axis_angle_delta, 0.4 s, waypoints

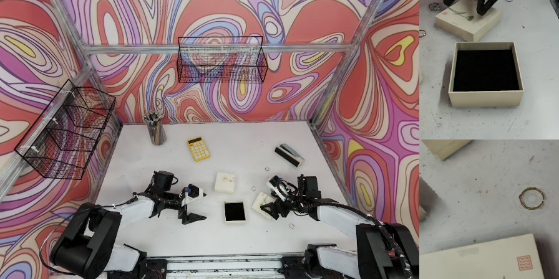R 236 -199 37, 39 62 -68, 71 -67 -21, 91. L 200 77 88, 0 -91 -41, -100 0 1, 90. Camera -116 48 845, 66 0 -75, -2 -100 -1

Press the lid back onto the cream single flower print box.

right position: -0.9 0.8 -0.3; rotation: -0.31 -0.44 0.84 6.5; gripper: 9.1
left position: 0.0 0.0 0.0; rotation: 0.82 0.24 0.52 0.1; gripper: 9.1
